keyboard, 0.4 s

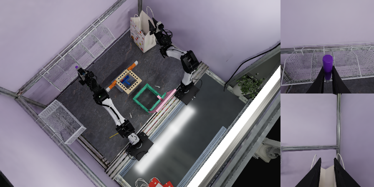R 85 1117 861, -49 -45 74, 83 0 55, 30. L -391 1075 456, -70 0 72, 72 1 70, 16. Camera 1498, 0 96 27, 100 0 0

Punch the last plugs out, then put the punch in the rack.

L> a32 f16 w31 k1 x16
